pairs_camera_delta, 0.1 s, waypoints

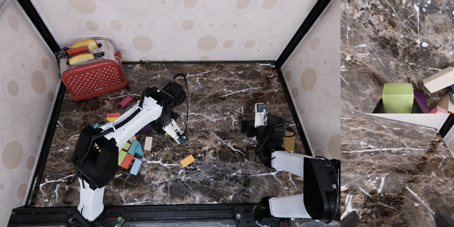R 369 21 873, 9 -53 84, 98 -8 -15, 93. L -24 60 818, 3 42 91, -70 66 -28, 29. Camera 836, 1 -48 -88

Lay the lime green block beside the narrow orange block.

L: position x=+43 y=+28 z=-26 rotation rx=-1.7 ry=-13.1 rz=-31.8 grip=-11
